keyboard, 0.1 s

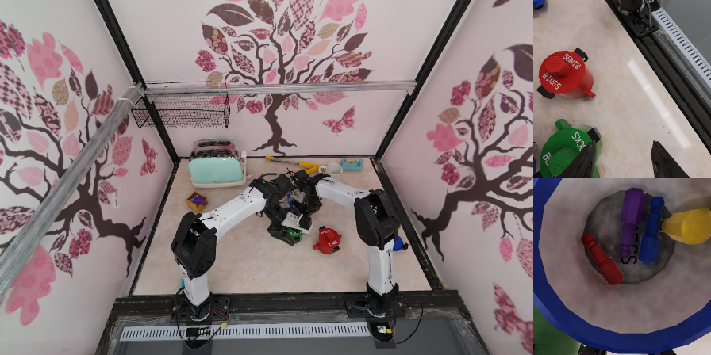R 163 839 492, -3 100 6, 84 -1 54, 34. L 86 712 331, 54 77 -33, -50 -2 -86, 48. Camera 879, -1 76 65, 100 1 0

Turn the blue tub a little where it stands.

-
